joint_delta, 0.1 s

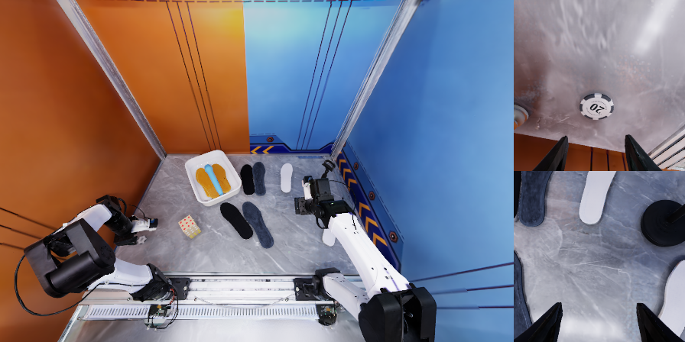R joints 7 66 49 -39 1 1, 294 -269 152, 56 5 -83, 10 -100 0, 68. L joints 40 90 53 -50 -8 110, 186 487 49, -4 12 -99, -93 -36 0, 55. Camera -61 -64 788, 65 0 -76, 0 -100 -1

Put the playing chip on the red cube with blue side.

R500500500500500500501 L501492494493514506501
